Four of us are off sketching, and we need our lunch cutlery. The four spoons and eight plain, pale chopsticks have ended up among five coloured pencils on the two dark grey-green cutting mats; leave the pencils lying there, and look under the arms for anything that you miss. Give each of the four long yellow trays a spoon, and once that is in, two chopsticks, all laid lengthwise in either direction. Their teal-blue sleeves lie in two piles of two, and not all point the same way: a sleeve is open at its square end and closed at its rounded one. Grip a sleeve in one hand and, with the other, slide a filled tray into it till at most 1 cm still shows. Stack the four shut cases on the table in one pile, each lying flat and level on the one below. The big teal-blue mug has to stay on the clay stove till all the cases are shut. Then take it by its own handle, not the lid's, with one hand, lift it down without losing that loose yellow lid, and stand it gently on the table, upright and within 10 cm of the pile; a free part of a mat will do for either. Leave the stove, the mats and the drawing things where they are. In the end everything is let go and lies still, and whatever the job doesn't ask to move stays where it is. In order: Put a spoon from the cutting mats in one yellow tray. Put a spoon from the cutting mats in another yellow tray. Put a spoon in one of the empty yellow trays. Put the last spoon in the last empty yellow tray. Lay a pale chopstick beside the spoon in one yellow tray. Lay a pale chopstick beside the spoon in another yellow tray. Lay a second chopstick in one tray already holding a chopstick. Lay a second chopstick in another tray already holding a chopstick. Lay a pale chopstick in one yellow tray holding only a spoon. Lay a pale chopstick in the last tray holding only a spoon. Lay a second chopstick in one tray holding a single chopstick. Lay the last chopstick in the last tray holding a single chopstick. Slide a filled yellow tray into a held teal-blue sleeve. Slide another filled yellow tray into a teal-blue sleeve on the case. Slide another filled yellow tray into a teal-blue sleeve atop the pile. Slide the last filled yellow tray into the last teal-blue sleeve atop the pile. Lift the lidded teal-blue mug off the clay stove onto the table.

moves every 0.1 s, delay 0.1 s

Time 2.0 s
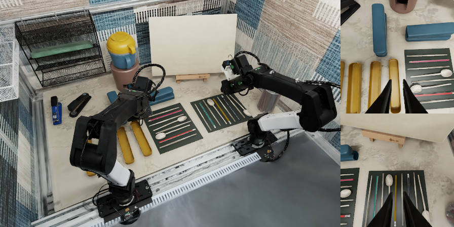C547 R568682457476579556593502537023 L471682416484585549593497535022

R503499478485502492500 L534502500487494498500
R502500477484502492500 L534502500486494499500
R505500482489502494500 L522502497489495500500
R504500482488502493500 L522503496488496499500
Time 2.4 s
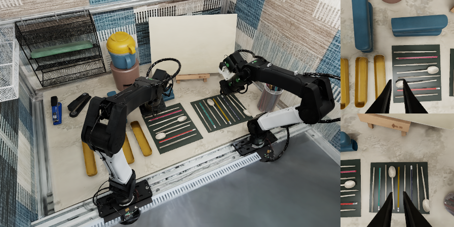C547 R567682452481588544593502537023 L485682420486590541593497537022

R503499482488502493500 L521503494488496499500
R501498483488501493500 L527503496488497499500
R502498485490501494500 L525504495489498499500
R503498486491501495500 L519504492489498499500
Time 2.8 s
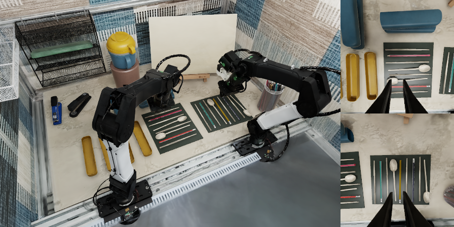C547 R566682448486593534593500537023 L495682423488593534592498539022

R502498487492501496500 L513503491490498500500
R501497488493501496500 L511503492491498500500
R501497489493500497500 L509503491491499501500
R501497490494500498500 L507503491492499501500
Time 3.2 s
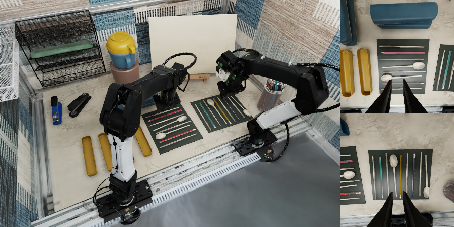C547 R566683446490595528593499536023 L499682424489595529591498541022

R501497491494500498500 L507503492492499501500
R501497491495500498500 L507503492492499501500
R500497491495500498500 L507503492492500501500
R500497492496500498500 L504504491493500501500
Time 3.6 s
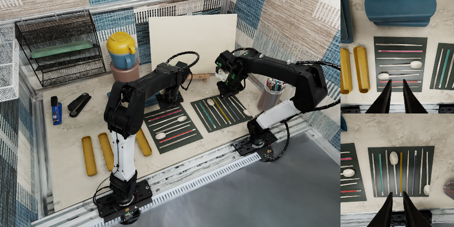C547 R566683445491596525593499536023 L502682424490596526591498541022

R501497493496500498500 L501503490494500502500
R501496494497500499500 L499503490495500502500
R501496495 L499503491495500502500
R501496495 L499503492495500502500
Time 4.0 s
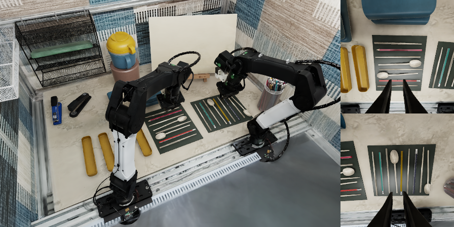C547 R566683444492597523593499536023 L503682424490596525591498541022

R501497496 L499503492495500502500
R501498497 L499502493496500502500
R501500498 L499502494497500501500
L499501497
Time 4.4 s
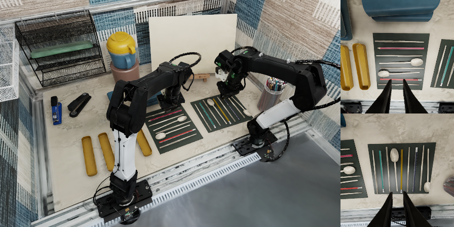C547 R567682443492597522593499536023 L503683422489597522591501541022

hold
hold
hold
hold
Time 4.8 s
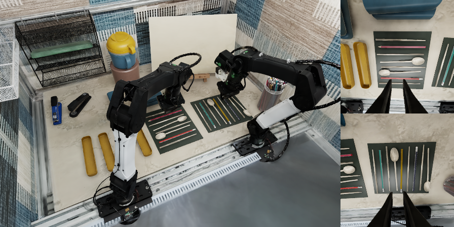C547 R567682443492597522593499536023 L502683422489597521591502541022

R498502502 L501501500500507500500
R497505503499499500500 L502503499499513501500
R496508504 L503505498499521501500
R494511506498498500500 L503507497498526502500
R494514508498498500500 L502508495498530502500
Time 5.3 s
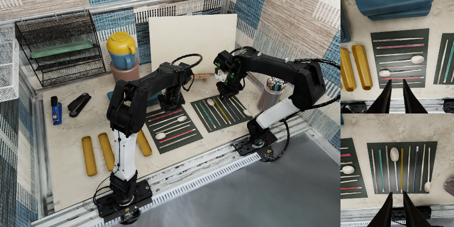C547 R566683443493598520593499536023 L503684422491597520595503531022

R494517509497497500500 L503506495499531501500
R494519509496496500500 L503505496499532501500
R494520509496496499500 L504501497500532500500
R495521508496496499500 L504499498501532499500
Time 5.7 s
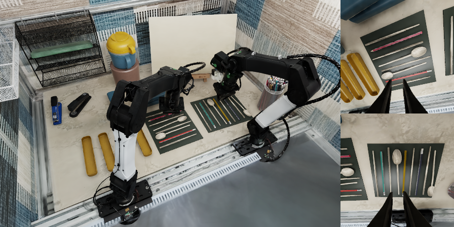C547 R563687446493598516592500539023 L504688420494598517600506500022

R495521507497496499500 L504499496501532499500
R498520506498497500500 L503499496501532499500
R499520504498498500500 L503498497501532499500
R501519503 L503497497501532499500
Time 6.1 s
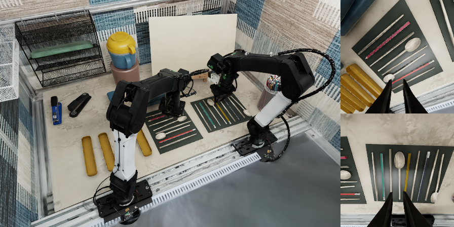C547 R561692447493599513591501541023 L506690418498599515596506471022

R501518502 L502498497501532499500
R502517502 L502499497501532499500
R502517501499499500500 L501500496500532499500
R503517501 L502500496500532499500
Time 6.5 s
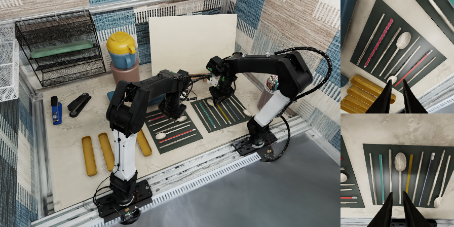C547 R561696448492599513591502541023 L507691417502599513583506445022

R503517501 L502502496500532499500
R503517501 L502505496499531500500
R503517500 L502507495499531500500
R504517500499499499500 L501516496499527500500
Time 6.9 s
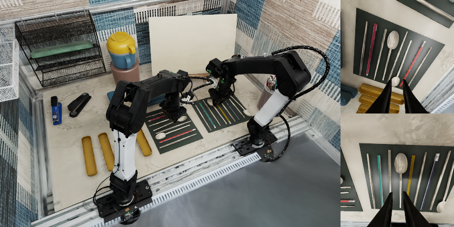C547 R560699448492599512591502542023 L508692416505599511564505424022

R504515500 L501523496498523500500
R504514500 L500527496498518500500
R504511499 L500521498499512499500
R505510499 L500516500500508498500
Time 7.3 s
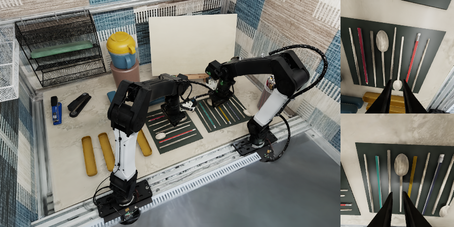C547 R560701449492599512591502542023 L508698415504600507549504413022

R505509499 L501513501501505497500
R505509498 L501514501500504498500
R506510498 L500516500499503498500
R506510497 L500515500499503498500
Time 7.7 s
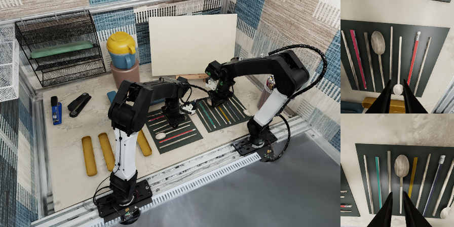C547 R560702449492599513591502542023 L508701415505600508547505412022

R506510497 L499515499
R506510498 L499514499
R505509498 L499511499
R506509498 L499509499
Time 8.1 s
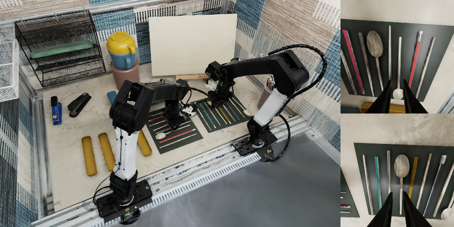C547 R560702449492599513591502542023 L508704415506600508546504411022

R506508497 L498506499
R506508497 L498506498
R505506497 L498505498
R502503499 L498505497
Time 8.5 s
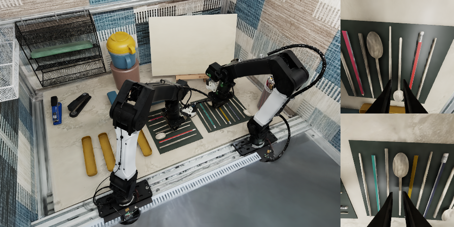C547 R561704448493599512591502542023 L508704415506599508546504411022

L498504498
L500502499
hold
hold
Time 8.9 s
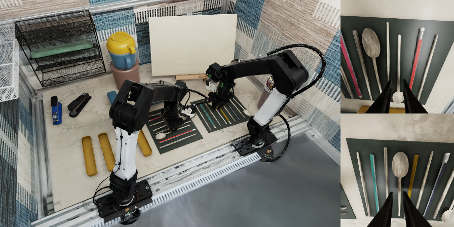C547 R561704448493599512590502543023 L508705415507599507545503411022

hold
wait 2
R503507498497500498500 L499506499499499501500
R505513496495500496500 L499512499497499502500
R505514495494500495500 L499515498496499502500
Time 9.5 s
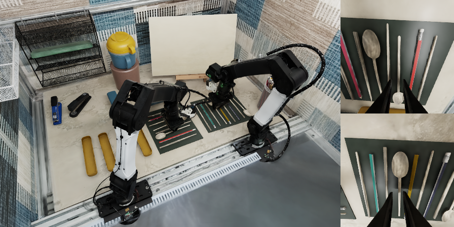C547 R562706448495599509591501542023 L508706415507600507545503411022

R504512495495500496500 L498515497496499503500
R502508497497500497500 L499511498497499502500
R501506498498500498500 L499508499
R501505498 L499508499498499502500
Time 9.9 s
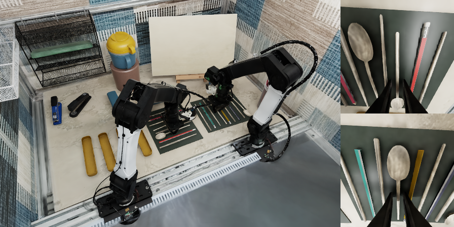C547 R563709447498600506591500542023 L508709414505600503545501410022

R502506497497500498500 L499509499497499502500
R502506497497500498478 L499509499497499502478
R502506497497500498478 L499509498498499502478
R502506496497500498492 L498509498498499502492
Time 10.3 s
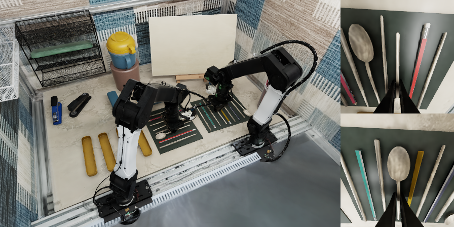C547 R562709447497600506591500542005 L508709414506600503545501410005

R503506496497500498500 L498509497497499502500
R503506496497500498500 L498509497497499502500
R503506496497500498500 L498509497497499502500
R502491496497499498496 L498493497498499502496
R502475496498499498496 L498477497498499502496
R491462491497500499496 L486465493498494502496
R478453488498500502496 L476454491500488501496
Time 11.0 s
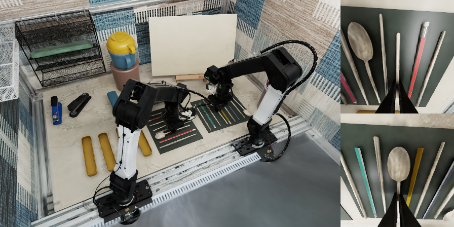C547 R563706447499600503591499542005 L507707413504600501545499411005

R467459482499501504496 L464458487501483500496
R463470476497502504496 L459463486503479500496
R469480476497503503496 L462475484502481501496
R467486478497504503496 L464485484501481501496
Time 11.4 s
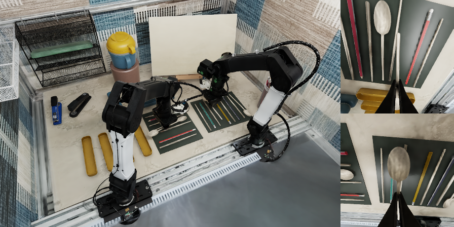C547 R551696442494600503589504545005 L496698410504600502559499420005

R464490480497505504496 L465489486502482501496
R461492480497505504496 L464489488503481501496
R459492481497505505496 L465488490505481501496
R456492482498505506496 L466488492505482501496
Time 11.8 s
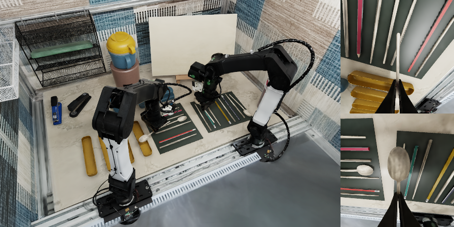C547 R541695435492600499589507544005 L485698405503600501573498431005

R453492482499505507496 L465489492505482501496
R451492482499505508496 L464490492506482502496
R451491482499505508496 L464491492506481502496
R450491482499505508496 L464491491506482502496
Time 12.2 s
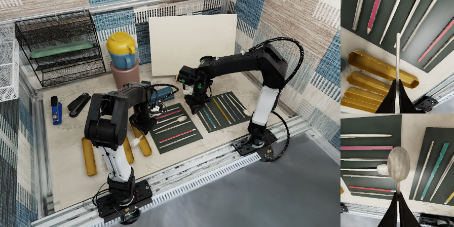C547 R528695429488599497589512543005 L475697401503600502584499445005

R450491482499504508496 L464491493505482502496
R450492481499504508496 L465491493505483502496
R451492481499504508496 L466492492505483503496
R450491481499504508496 L467492491505484503496
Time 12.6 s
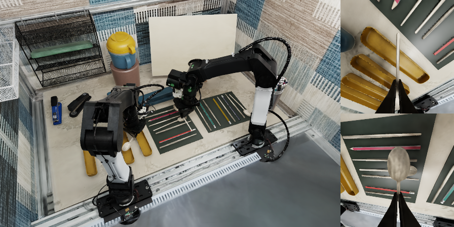C547 R515695423483598496589517542005 L464697397502600504592500462005

R450491480498504508496 L468492491505484503496
R450491480498504508496 L468492493505484503496
R451492479498503508496 L468493493504485503496
R451492479498503508496 L469493492504486503496
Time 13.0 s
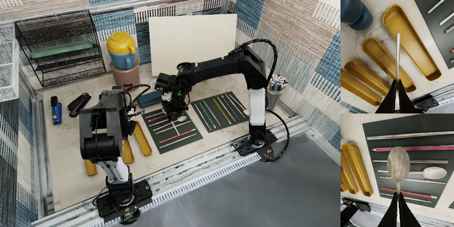C547 R501694417478597494589523540005 L454697394501600506597501477005

R450492478498503508496 L469493492504486503496
R450491478498503508496 L471492492504487503496
R450491478498503508496 L471492493504487503496
R451491477498503507496 L472493492504488503496
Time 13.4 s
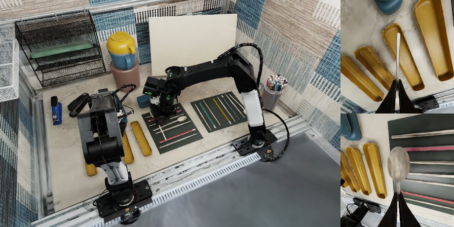C547 R487694411472596493588529539005 L445697391499600506600501494005

R452492477498503507496 L471494492504488503496
R453493477498503507496 L471493491504489503496
R457495477498502506496 L472493493504489503496
R457498477498502506496 L471494492504488503496
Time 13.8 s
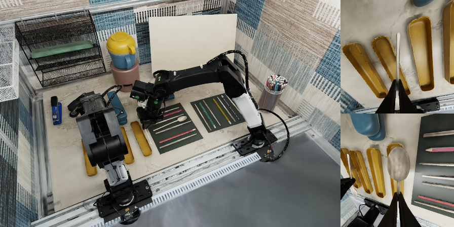C547 R473693405466594491586535537005 L436697387498600507600502509005

R458500477498502506496 L469495492504488503496
R463501479499502505496 L471495493504489503496
R470504481499502504496 L473497494503490502496
R476505484499502503496 L476499496503491502496
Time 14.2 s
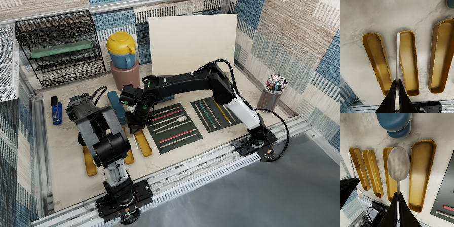C547 R461695400461591490584540536005 L427697384495600508597503523005

R480506487499502503496 L477500497503491502496
R483504489 L480498499503493503496
R487505491 L484499501503495503496
R488503491500501503496 L488501502503497502496
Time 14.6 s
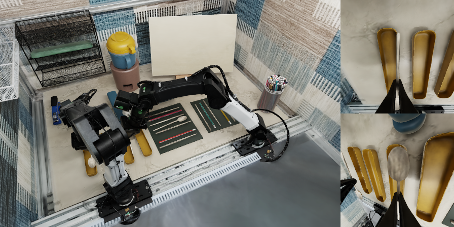C547 R457699398461592490585540535005 L422699382494600508595503532005

R489503492500500503496 L490502502502497502496
R489504492500500504496 L491503501502498502496
R489505492500500504496 L493504501502498502496
R489506492500500504496 L492504500502498502496
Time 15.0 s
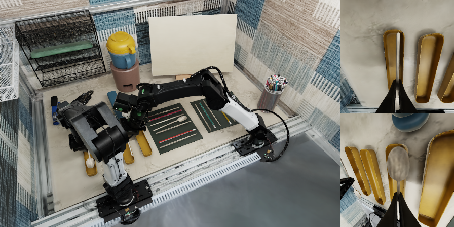C547 R456700398460591490584541535005 L420701382494599509594503535005

R491508492 L493502500502498502496
R494509492 L494500501
R496507492 L496498502
R496505492 L497498502
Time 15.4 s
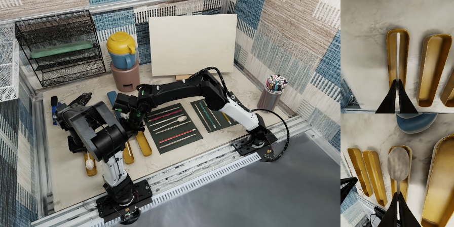C547 R455701398459590490584542535005 L418702381493599509593503536005

R496503492 L498498501
R496503492 L498498501
R497503493 L499497500
R498502496 L499497500
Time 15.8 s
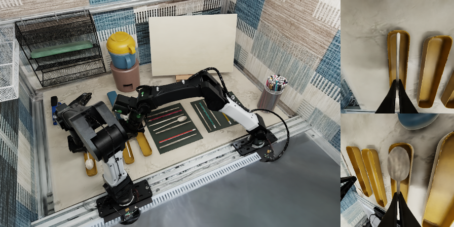C547 R454702396458590489583543535005 L418702382493599509593503536005

R498500500 L499498500
R499500502 L499498500
R500500502 L499498500
R500499502 L500498500
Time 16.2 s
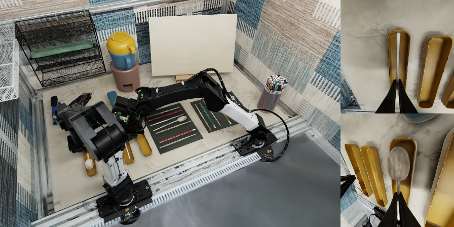C547 R454702395458590489583543535005 L418702381493599509593503537005

R499499502 L500498501
R500499502
R500499502
R500499502
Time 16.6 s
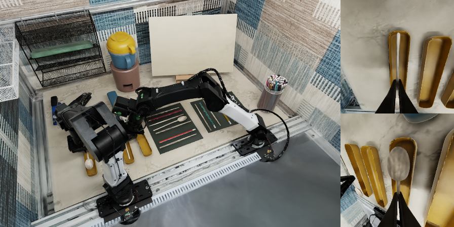C547 R454702395458590489583543535005 L418702382492599510593504537005

hold
R498502499 L500508499497501497496
R496506497 L500517498494501494496
R496510497499500500496 L501520497492501492496
R497512497499499499496 L501520497493501493496
R497507497 L499510500496500496496
R497501497 L497504501
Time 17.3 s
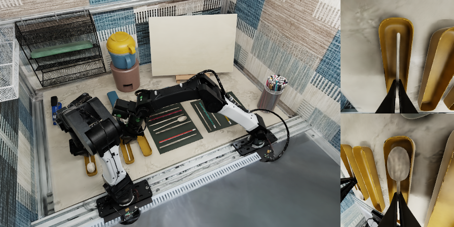C547 R454707395460591490584541535005 L419707380499600503593500535005

R497497497499499501514 L496502502499500499514
R496495496499499502508 L496501502499500499508
R496495497499499502506 L496501502499500499505
R497496497 L497501502
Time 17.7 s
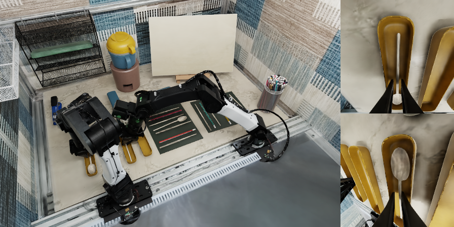C547 R454707395460591490584541534013 L419707380499600503594500535013

R498497497 L498502501
R499498497
R500499497
R500483498500500502500 L500488499502500502500
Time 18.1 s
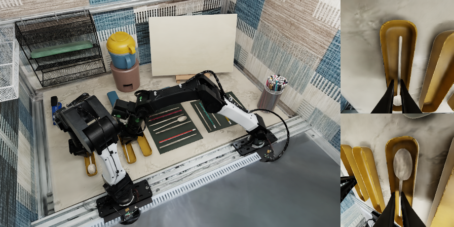C547 R453706395459591489584542534013 L418708381500600502593499536012

R500466498500500503500 L500476500505500505500
R509457503500500503500 L507465503507503507500
R519451508501500503500 L513459508509506509500
R535458514502500501509 L521468512507510506510
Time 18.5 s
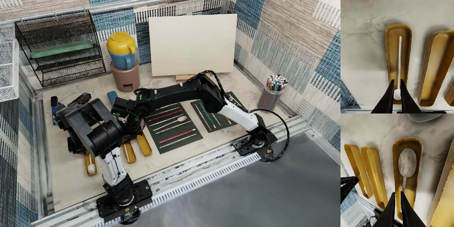C547 R454701395457590489583544535013 L419700381494599508594503534012

R544467520502500499509 L527480513503513503510
R538477520502500499506 L524490510501510501506
R535485523503500500500 L522493509500509501500
R536490525503500499500 L520492509501509502500
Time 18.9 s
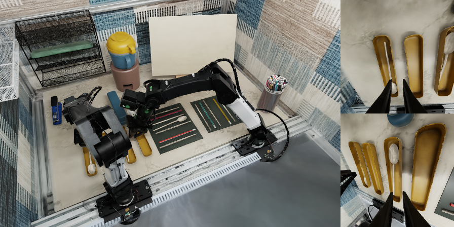C547 R465695397460591489584541535021 L425696385494599511597504523022

R541490525504499499500 L521492510502509502500
R541486526504499500500 L520493510502508502500
R541484526504499500500 L519494510502508502500
R542485526504499500500 L519495510501508502500
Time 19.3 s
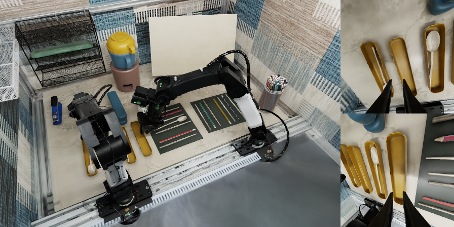C547 R479695404465593491586536536021 L433695389495599512599504510022

R531488520503499500500 L514495507501505502500
R534491520504499499500 L514495507501505503500
R537492520504499499500 L514495509501505503500
R546494522504499497500 L517495511502507503500
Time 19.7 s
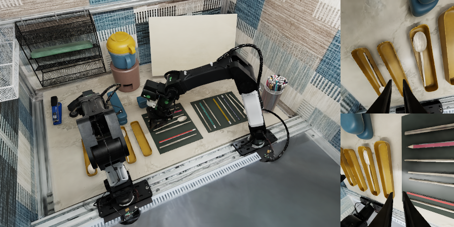C547 R488695409466594493586534538021 L438695391496599512600503501022

R537491520504499499500 L512495508502504502500
R536491521504499499500 L512495508501504502500
R541494520504499497500 L514495510501505502500
R548497522504499496500 L518496512501507502500
